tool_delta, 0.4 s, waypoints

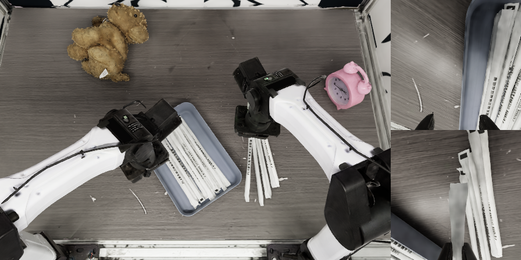R 143 762 250, 0 100 -2, 99 -1 -11, 7. L -115 756 164, 0 100 -1, 82 1 57, 40. Camera 843, 0 95 32, 100 0 0

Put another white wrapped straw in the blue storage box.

R500499500500500500497 L576387463501500503501
